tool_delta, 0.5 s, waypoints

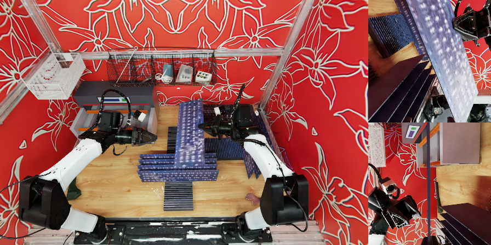R 64 605 486, -90 29 32, 30 95 -2, 2. L -139 618 435, 95 28 11, 30 -87 -38, 27. Camera 873, -1 76 64, 100 2 0

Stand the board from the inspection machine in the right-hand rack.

R536522407437497481498 L450517543526455559501
